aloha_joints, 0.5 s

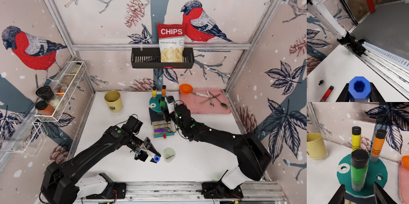R joints 42 91 56 18 13 1, 397 -16 223, 86 43 -28, 46 -89 5, 42. L joints -37 68 53 -50 66 96, 98 43 223, -41 -83 -38, -68 56 -48, 26. Camera -131 57 885, 65 0 -76, 0 -100 0
[-0.643, 1.187, 0.919, -0.879, 1.151, 1.670, 0.31, 0.725, 1.584, 0.981, 0.320, 0.231, 0.025, 0.50]

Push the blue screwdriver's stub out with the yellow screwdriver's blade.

[-0.643, 1.187, 0.919, -0.879, 1.151, 1.670, 0.00, 0.715, 1.604, 1.005, 0.333, 0.218, 0.017, 0.50]
